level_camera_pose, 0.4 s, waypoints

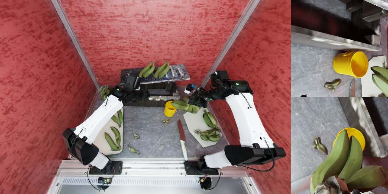R 280 485 369, -46 82 35, 39 -16 91, 26. L 3 505 428, 47 69 55, 81 -58 4, 57. Camera 797, 1 77 63, 100 -1 0
R570621342454582535539484591026 L501626357547569555581442504057

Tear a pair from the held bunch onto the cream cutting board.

R557622331447583520524492597016 L502631351553577536579440512056
